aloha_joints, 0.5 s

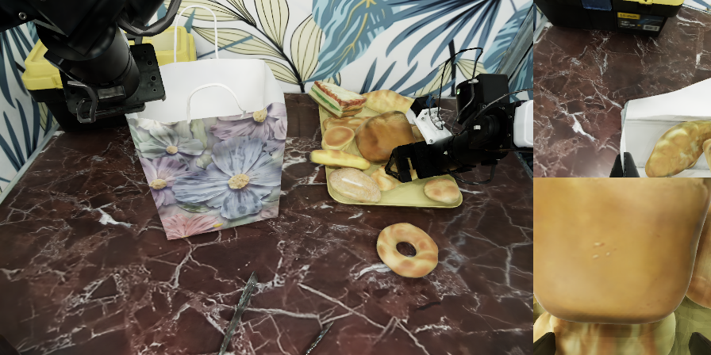R joints -1 104 59 -11 -13 -15, 431 -271 46, 52 21 -82, 32 -95 -4, 94. L joints -31 81 84 -65 -29 -46, 324 209 255, 58 22 -78, 36 -93 1, 2. Camera -36 11 511, 67 2 -74, 4 -100 1
[-0.539, 1.421, 1.461, -1.139, -0.513, -0.796, 0.02, -0.019, 1.814, 1.022, -0.192, -0.219, -0.256, 0.99]

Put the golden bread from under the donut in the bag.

[-0.539, 1.421, 1.460, -1.139, -0.513, -0.797, 0.00, 0.018, 1.933, 1.165, -0.193, -0.219, -0.257, 1.00]
